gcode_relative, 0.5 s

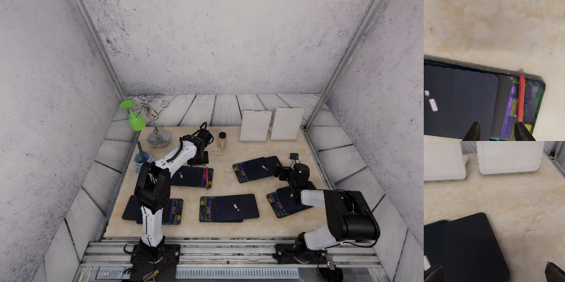R 386 -325 81, 88 -8 -46, -9 -100 0, 91. L 396 136 102, 26 4 -97, 9 -100 -1, 29. Camera -125 54 891, 65 1 -76, 0 -100 -1

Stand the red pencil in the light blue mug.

T2 G91 G1 X0.1 Y-26.2 Z-20.8 A-1.4 B6.3 C-0.8 S28.9
